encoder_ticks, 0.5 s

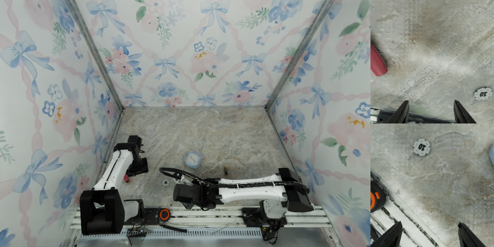R joints 87 96 73 -45 18 37, 80 69 114, 32 30 -90, 71 -71 2, 61. L joints 3 71 49 -67 0 -14, 189 312 86, 0 1 -100, 28 -96 -1, 52. Camera -122 73 875, 63 0 -77, 0 -100 0
3033,3140,2875,1531,2251,2465,61,2077,2859,2609,1285,2046,1886,52

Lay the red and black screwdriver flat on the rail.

2975,3284,2952,1642,2239,2390,62,2285,2917,2635,1302,2053,1976,52
